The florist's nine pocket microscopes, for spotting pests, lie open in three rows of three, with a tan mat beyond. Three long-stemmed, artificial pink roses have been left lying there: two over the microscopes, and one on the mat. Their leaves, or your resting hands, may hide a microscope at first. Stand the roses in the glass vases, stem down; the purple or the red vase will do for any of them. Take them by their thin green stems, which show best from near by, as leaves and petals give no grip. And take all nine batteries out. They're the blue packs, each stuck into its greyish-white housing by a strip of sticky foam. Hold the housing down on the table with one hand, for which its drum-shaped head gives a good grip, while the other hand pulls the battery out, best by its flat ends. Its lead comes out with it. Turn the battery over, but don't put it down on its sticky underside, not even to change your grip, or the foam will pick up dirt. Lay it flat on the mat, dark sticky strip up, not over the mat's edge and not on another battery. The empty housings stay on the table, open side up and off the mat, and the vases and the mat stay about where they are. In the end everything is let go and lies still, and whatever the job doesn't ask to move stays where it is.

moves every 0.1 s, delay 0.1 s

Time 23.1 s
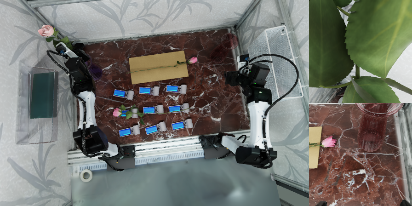C581 R600717327492576565599500511080 L395699354453517587585480550003

hold
R488503491500496496500 L500500500500500500531
R476505483499491493500 L501500500500500500531
R472507479499490492500 L500500500500500500519
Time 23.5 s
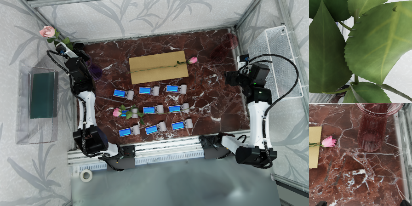C581 R600717327493576565599500511080 L395699354453517587585480549014

R470509474498489491500 L503500496
R471513472497489489500 L506500492
R474515473496490489500 L507498490
R474516472496490489500 L515490481
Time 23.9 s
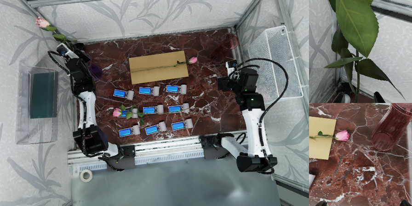C581 R589717322490575565597493523080 L395701353453518587585480550033

R475516471496490488500 L523479472503500501500
R477516473495491488500 L525473469505500501500
R479515474496491488500 L532470471505500501500
R481515475496492488500 L535475472504499501500
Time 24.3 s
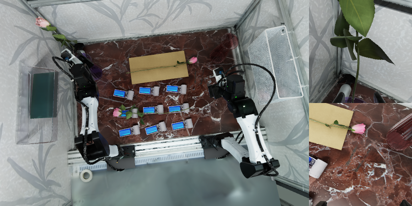C581 R577720313488577562591484537080 L400702346454520587585481549033

R480516473496492488500 L538483471
R488513479496495491500 L528488477
R487514478496495490500 L517494477496501501506
R483515475496494489500 L509500476492505501506
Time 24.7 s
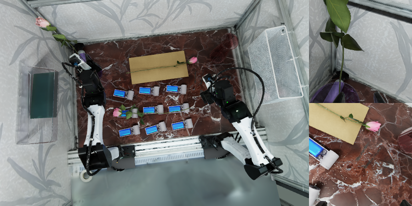C581 R568721308488579560585477548080 L412698340456517588586480547034

R479516473496492489500 L509504476490507501500
R479516472496492488495 L510506475488510502507
R481517473497493487495 L512508475486512503506
R482517475497494487500 L512510477486512503500
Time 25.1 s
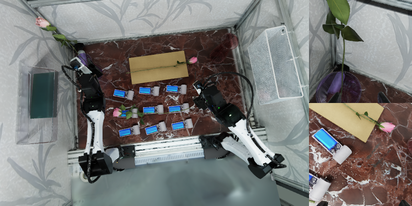C581 R558723300486581558576471558077 L414699334461524589589483543043

R482518476497494487500 L514511476485513503506
R481517476497494486500 L515513474484514503506
R483513479498494487500 L514512475485513502500
R481510479499494487500 L514512474485514502507
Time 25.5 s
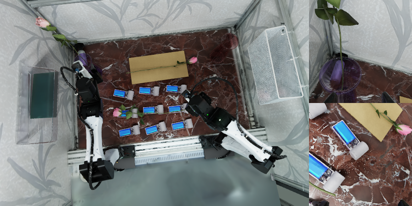C581 R548727292488583554565466568076 L416702328471535589593489535050

R479506479500494488500 L515513473484515502507
R480505481500494489500 L514510475486514503500
R479507480500493488500 L516507474486514503506
R479508479500493487500 L516504473487515503506
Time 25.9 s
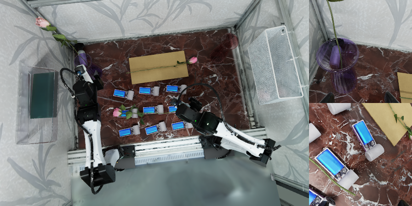C581 R539729285489585551555462574076 L419707322480546586596493526057

R481507480500493488500 L514500475489514503500
R480508480500492487500 L514498474489514503506
R480507480501492487500 L516497474489515503506
R481507481501492488500 L515497476490514503500
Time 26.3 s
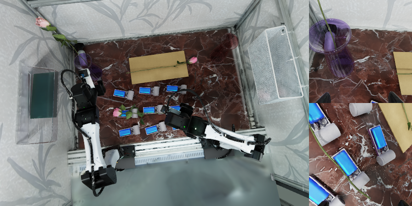C581 R528732278492587549542458581076 L422712315491559580599496514066

R480510481501491487500 L516499473489515503505
R480512481501490485500 L518502470487516503505
R485510485501491487500 L516500474489514502500
R485514486501490486500 L518503473489515502500
